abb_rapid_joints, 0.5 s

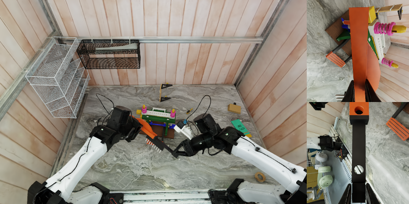R joints 39 68 54 -41 -39 17, 159 -40 190, -7 78 -63, 53 -50 -68, 23. L joints -27 67 56 -35 12 -79, 284 125 194, 51 -49 -71, 52 -48 71, 16. Camera -123 71 887, 63 -2 -78, -2 -100 0
T_ROB_R: MoveAbsJ [38.9,67.9,54.1,-41.1,-39.5,17.4], vmax, fine, tool0;
T_ROB_R: g_MoveTo 22.6;
T_ROB_L: MoveAbsJ [-27.0,66.7,55.6,-35.2,11.7,-78.8], vmax, fine, tool0;
T_ROB_L: g_MoveTo 16.1;

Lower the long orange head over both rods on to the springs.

T_ROB_R: MoveAbsJ [38.8,67.4,52.6,-42.3,-40.9,16.6], vmax, fine, tool0;
T_ROB_R: g_MoveTo 0.0;
T_ROB_L: MoveAbsJ [-27.1,66.7,55.6,-35.2,11.7,-78.8], vmax, fine, tool0;
T_ROB_L: g_MoveTo 0.0;
